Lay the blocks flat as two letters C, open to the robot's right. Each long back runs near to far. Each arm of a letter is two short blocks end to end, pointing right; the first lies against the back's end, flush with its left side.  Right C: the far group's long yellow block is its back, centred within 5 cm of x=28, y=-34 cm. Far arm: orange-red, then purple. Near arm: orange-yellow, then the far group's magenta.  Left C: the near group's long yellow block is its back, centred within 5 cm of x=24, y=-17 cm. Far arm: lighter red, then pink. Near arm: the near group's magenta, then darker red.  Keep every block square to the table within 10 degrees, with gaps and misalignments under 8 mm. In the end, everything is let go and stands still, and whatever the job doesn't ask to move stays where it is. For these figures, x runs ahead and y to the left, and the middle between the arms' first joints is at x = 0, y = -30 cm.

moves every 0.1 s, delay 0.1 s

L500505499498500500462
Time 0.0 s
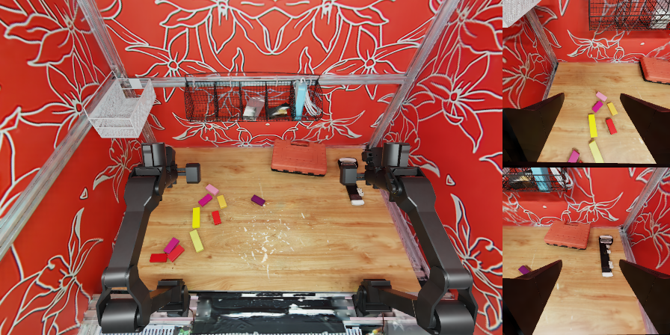C550 R593651372496562578600506500087 L438644378498560580600504500087

L501511499496500499462
L502525497490499498477
L502535496485498498500
L504551494479498497507
L504559493475498497500
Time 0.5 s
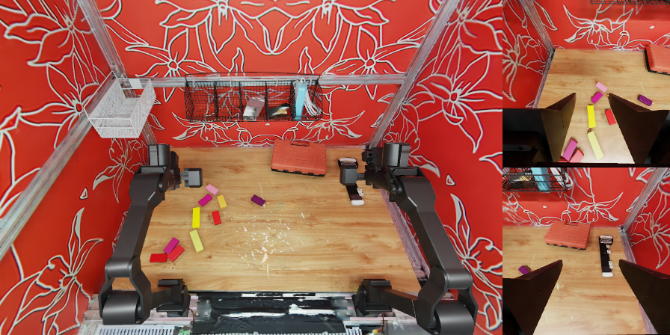C550 R593651372496562578600506500086 L438656377498573569600502501049

L504564492473497497500
L504566491472497497500
L504565491473496497500
L505564492473497497500
L504554493477497498500
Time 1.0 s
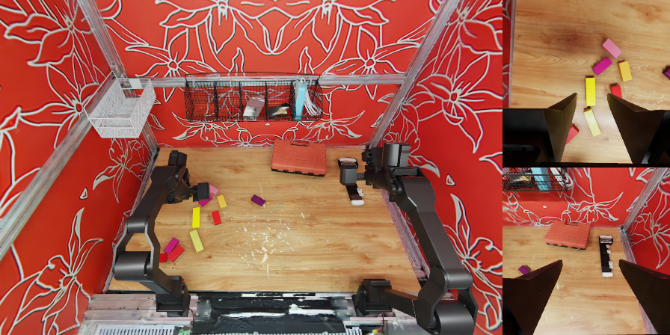C550 R593651372496563578600506500086 L439689373499596528600499507047

L504543495482498499500
L502527497489499500500
L502517498492499500500
L501507500497499500500
hold
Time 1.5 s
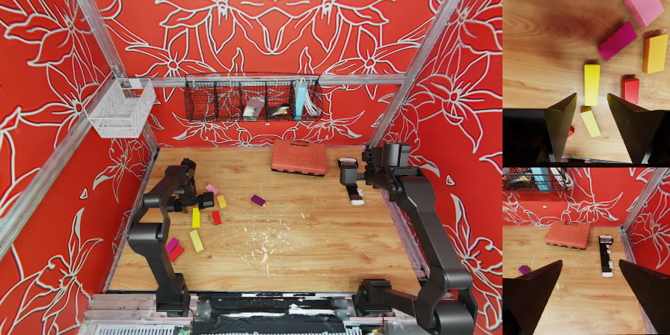C550 R593651372496563578600506500086 L441706371500600503599499510047

hold
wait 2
L501500500
hold
L501509500499501499500
L501516500
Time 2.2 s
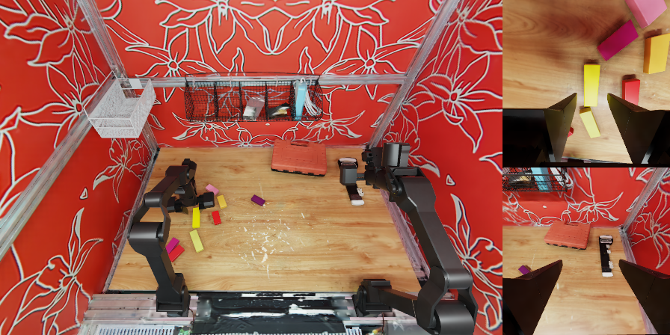C550 R593651372496563578600506500086 L441707371500600503599499511047

L501522500
L500524500
L501518500
L500511501
L501504501501500500473
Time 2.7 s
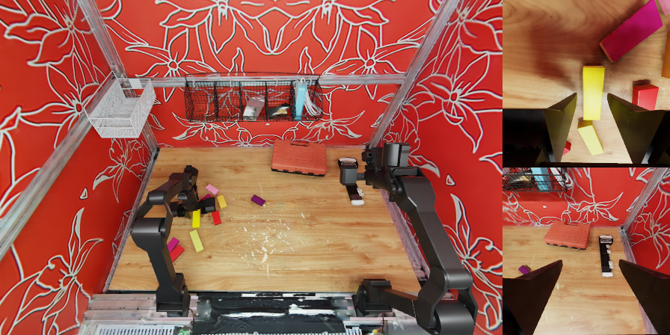C550 R593651372496563578600506500086 L441716371501600502599499510047

L500502500500500500473
L501501500500500500485
L500500501500500500494
L500500501500500500494
L501500500500501500494
L501501499500500500504
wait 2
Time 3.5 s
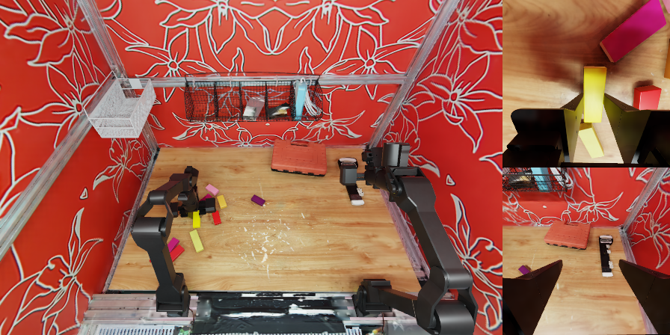C550 R593651372496563578600506500086 L441717371501600503599499510026

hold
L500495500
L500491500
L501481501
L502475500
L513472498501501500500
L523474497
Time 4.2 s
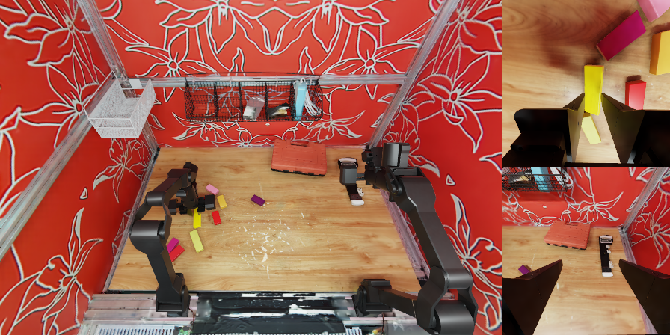C550 R593651372496563578600506500086 L442710370501600502599499510018

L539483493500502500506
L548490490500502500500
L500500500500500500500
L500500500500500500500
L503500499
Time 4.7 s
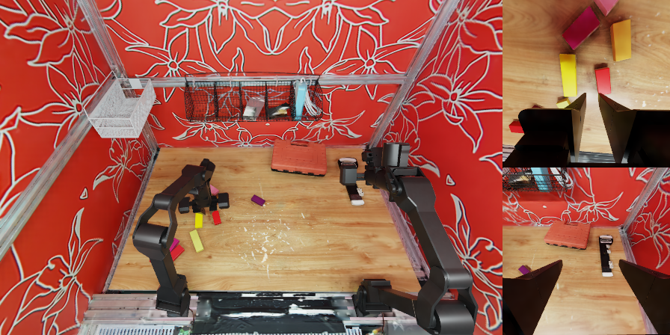C550 R593651372496563578600506500086 L453704368501600502600499508018

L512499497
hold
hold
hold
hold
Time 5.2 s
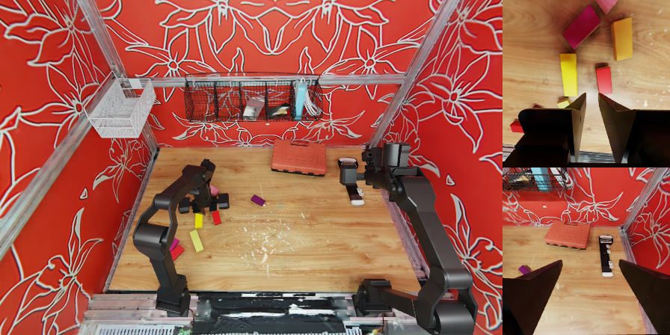C550 R593651372496563578600506500086 L455704368501600502600499508018

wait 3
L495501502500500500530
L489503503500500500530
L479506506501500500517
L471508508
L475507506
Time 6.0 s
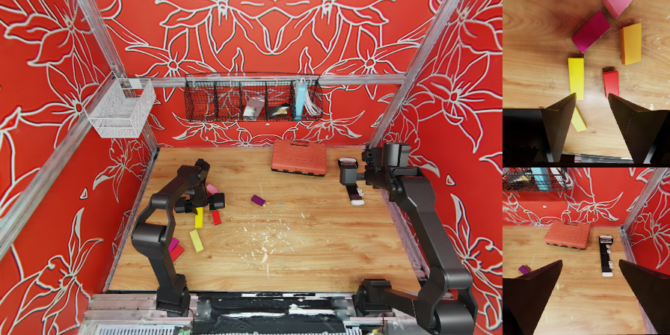C550 R593651372496563578600506500086 L450706369501600503600499508049

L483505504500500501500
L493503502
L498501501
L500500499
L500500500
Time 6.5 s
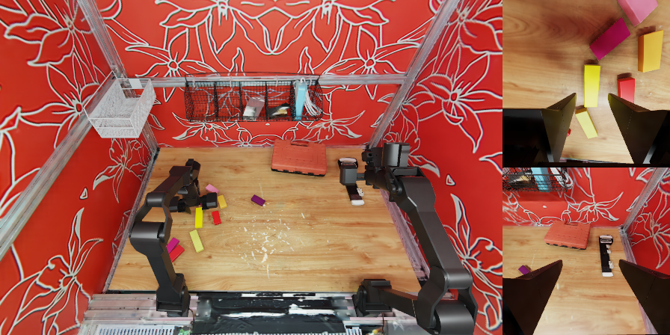C550 R593651372496563578600506500086 L444707371500600503600499508049

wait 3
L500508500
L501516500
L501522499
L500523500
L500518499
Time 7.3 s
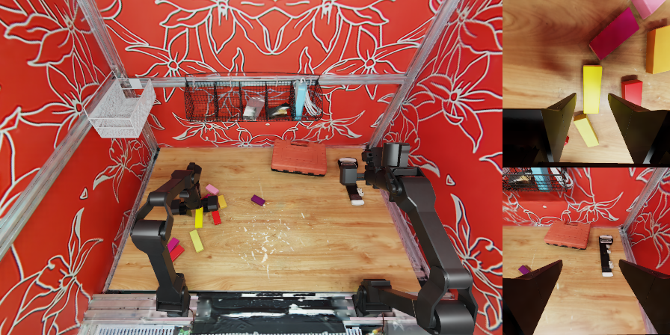C550 R593651372496563578600506500086 L444713371500600503600499508049

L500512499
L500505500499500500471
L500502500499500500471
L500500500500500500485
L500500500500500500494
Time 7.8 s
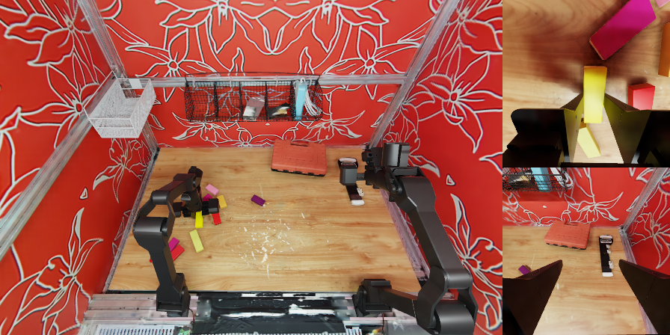C550 R593651372496563578600506500086 L444718371500600502600499508026

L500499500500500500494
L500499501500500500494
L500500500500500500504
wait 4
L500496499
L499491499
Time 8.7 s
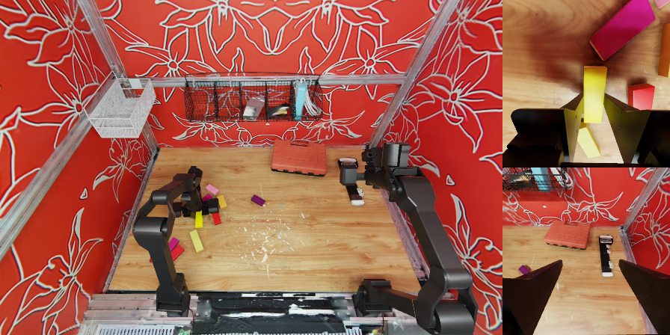C550 R593651372496563578600506500086 L444717371500600503600499508026

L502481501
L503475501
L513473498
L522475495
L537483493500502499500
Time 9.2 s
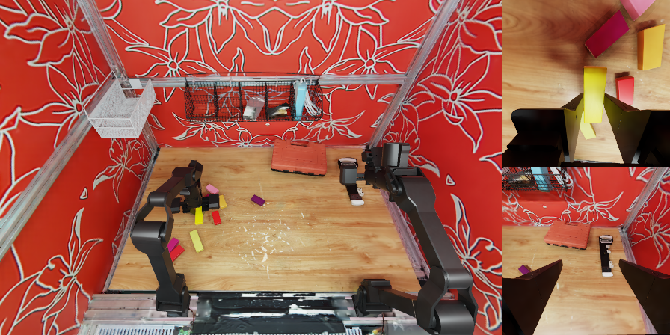C550 R593651372496563578600506500086 L447708370500600502600500507026

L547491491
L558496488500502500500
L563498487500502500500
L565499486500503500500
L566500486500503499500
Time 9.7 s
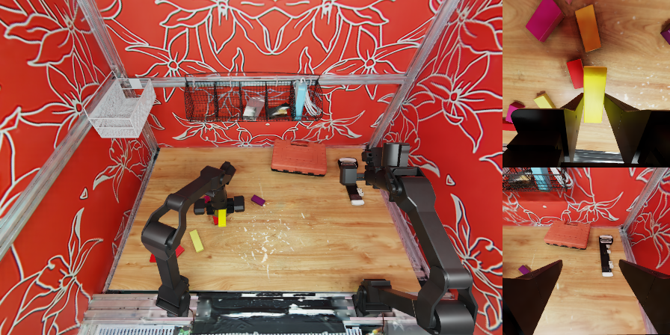C550 R593651372496563578600506500086 L473704365500600502600500503026

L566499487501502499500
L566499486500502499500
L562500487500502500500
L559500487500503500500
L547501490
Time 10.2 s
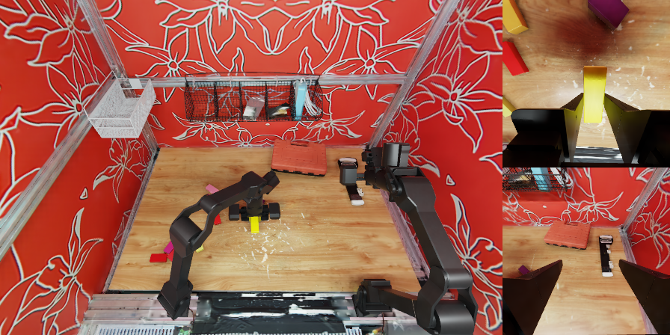C550 R593651372496563578600506500086 L505705358500600503600500499026

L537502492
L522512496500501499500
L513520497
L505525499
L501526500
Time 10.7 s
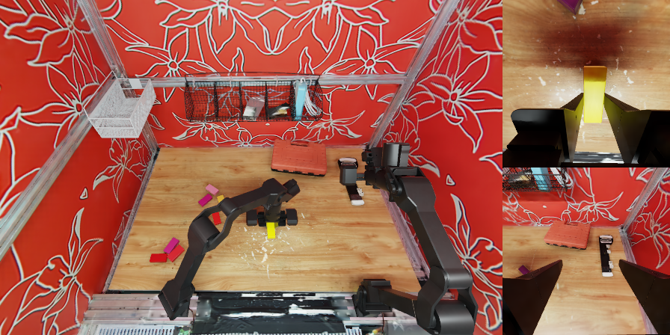C550 R593651372496563578600506500086 L519710355500600503600500497026

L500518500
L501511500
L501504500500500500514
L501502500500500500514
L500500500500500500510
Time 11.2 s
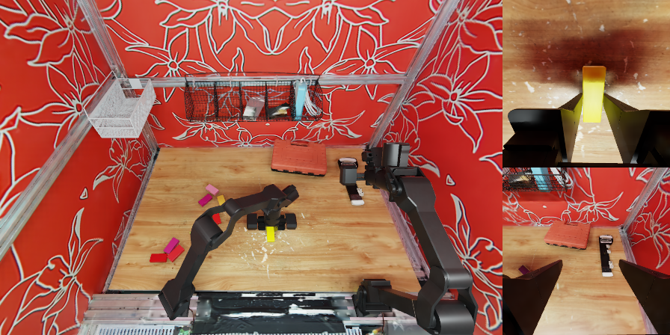C550 R593651372496563578600506500086 L519717355500600503600500497036

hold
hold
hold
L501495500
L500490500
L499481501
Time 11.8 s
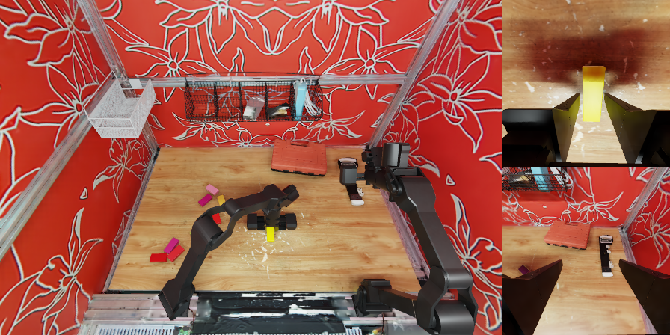C550 R593651372496563578600506500086 L519716355500600503600500497038

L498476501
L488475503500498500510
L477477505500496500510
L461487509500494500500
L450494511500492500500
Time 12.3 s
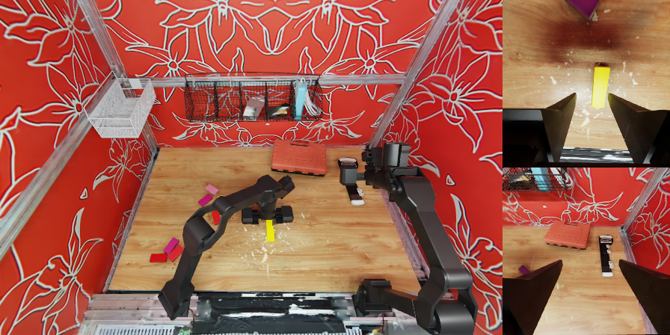C550 R593651372496563578600506500086 L512706356500600503600500501048

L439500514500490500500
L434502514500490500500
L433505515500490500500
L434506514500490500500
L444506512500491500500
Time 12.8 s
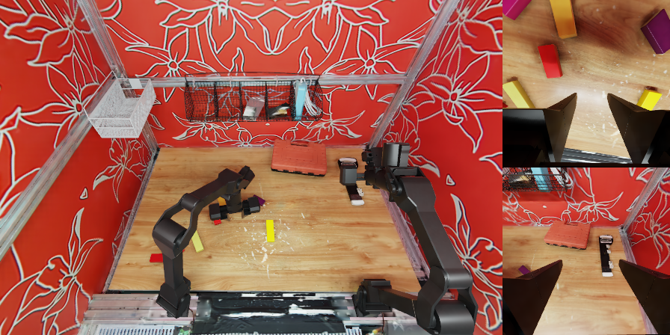C550 R593651372496563578600506500086 L480706363500600502598500518047

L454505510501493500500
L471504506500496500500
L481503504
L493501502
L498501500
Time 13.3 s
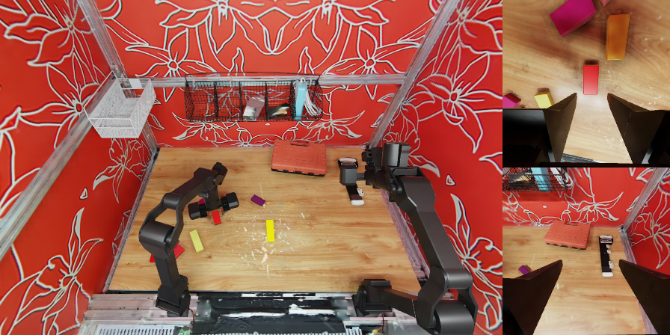C550 R593651372496563578600506500086 L463708367500600502596500527047

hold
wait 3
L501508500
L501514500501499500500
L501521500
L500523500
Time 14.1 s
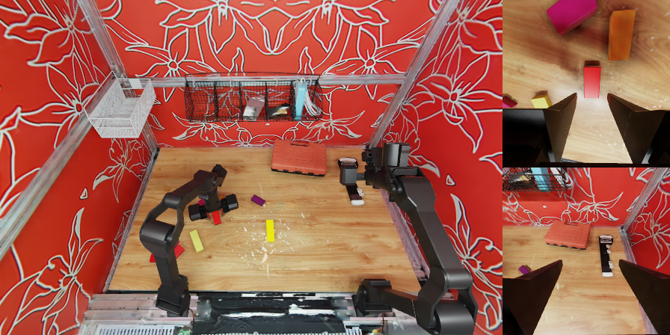C550 R593651372496563578600506500086 L463711367500600503596499527047

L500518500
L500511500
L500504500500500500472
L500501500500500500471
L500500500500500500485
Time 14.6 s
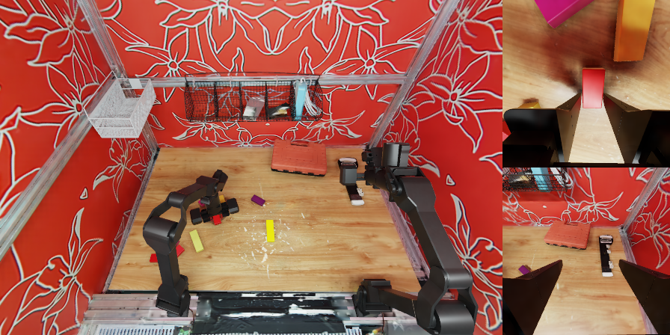C550 R593651372496563578600506500086 L463718367500600503596499528029

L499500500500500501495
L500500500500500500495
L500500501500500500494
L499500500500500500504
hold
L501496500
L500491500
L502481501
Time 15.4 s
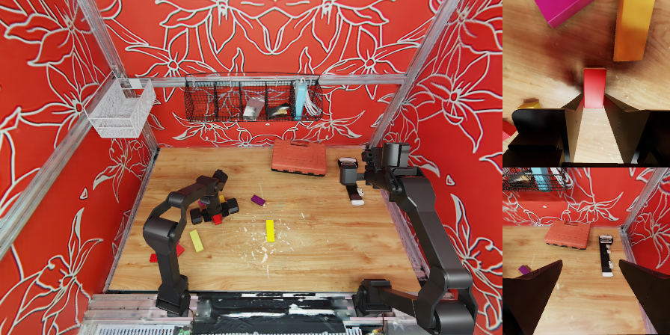C550 R593651372496563578600506500086 L463717367500600503596499528025

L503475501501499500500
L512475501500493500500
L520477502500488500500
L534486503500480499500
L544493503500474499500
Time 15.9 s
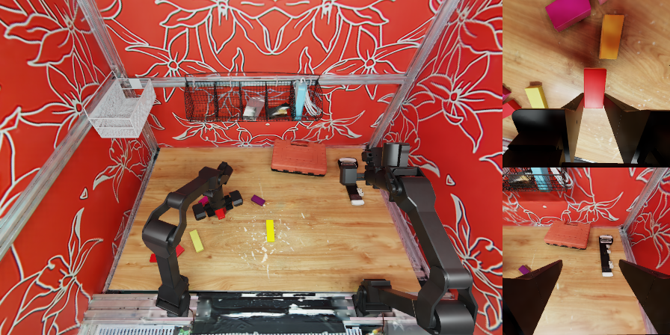C550 R593651372496563578600506500086 L469706367499600503592500539025

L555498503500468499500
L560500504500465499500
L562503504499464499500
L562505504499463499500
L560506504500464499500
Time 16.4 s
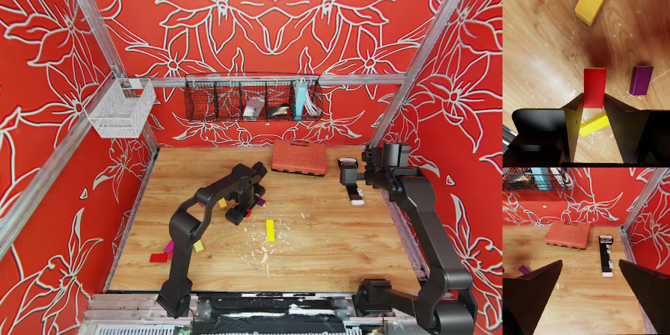C550 R593651372496563578600506500086 L495707368497600502556500583025

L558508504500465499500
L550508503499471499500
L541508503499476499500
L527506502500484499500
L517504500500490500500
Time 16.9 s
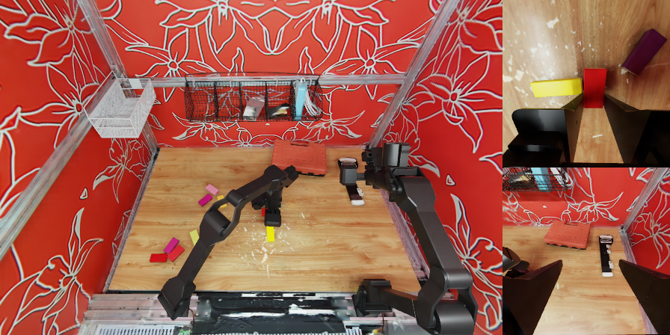C550 R593651372496563578600506500086 L519711368496600500509500600025

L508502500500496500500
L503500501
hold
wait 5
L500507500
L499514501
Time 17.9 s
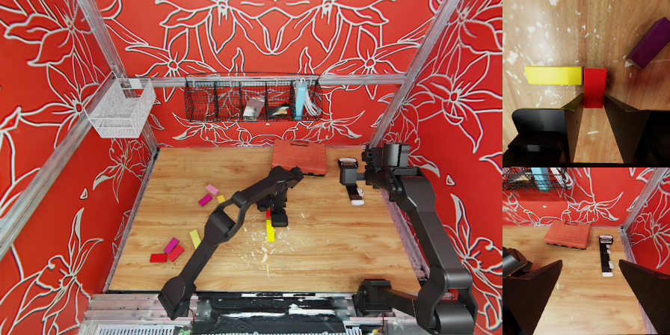C550 R593651372496563578600506500086 L522712368496600500502500600025

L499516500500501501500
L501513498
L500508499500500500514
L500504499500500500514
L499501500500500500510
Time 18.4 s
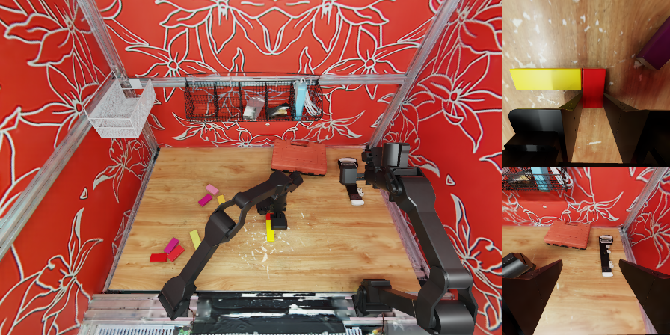C550 R593651372496563578600506500086 L522718368496600501503500600035

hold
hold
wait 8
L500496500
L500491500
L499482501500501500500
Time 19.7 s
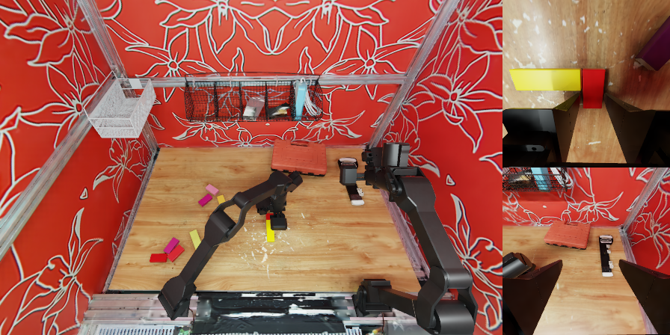C550 R593651372496563578600506500086 L522717368496600501503499600037

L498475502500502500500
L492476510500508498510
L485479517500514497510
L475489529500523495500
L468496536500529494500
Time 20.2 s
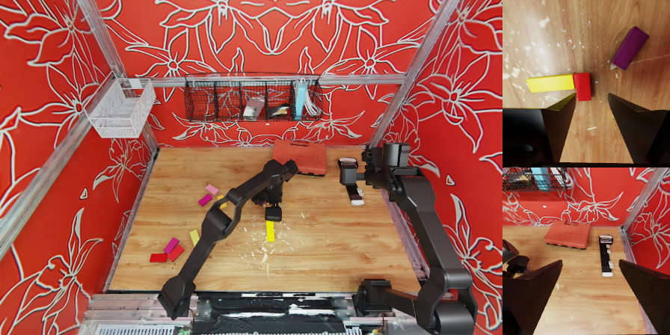C550 R593651372496563578600506500086 L517707373499600500517500599048

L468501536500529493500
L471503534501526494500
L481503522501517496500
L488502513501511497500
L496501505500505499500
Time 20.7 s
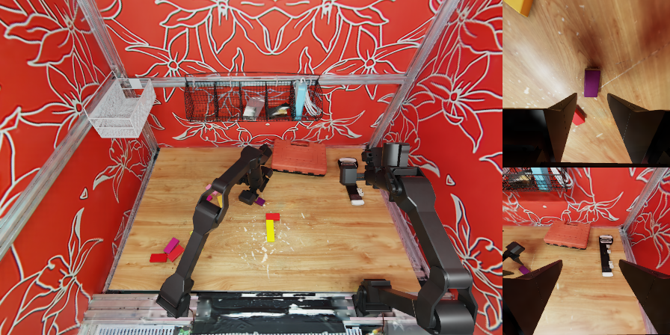C550 R593651372496563578600506500086 L504708390509600498555496584047

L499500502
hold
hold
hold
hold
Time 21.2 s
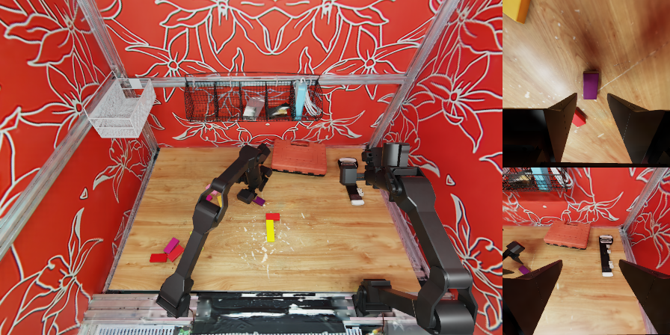C550 R593651372496563578600506500086 L504708391510599498557496582047

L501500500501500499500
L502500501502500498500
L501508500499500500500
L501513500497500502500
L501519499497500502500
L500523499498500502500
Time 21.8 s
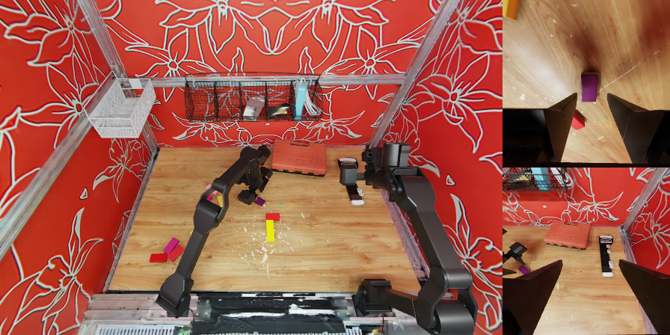C550 R593651372496563578600506500086 L504711391510599497557497582047

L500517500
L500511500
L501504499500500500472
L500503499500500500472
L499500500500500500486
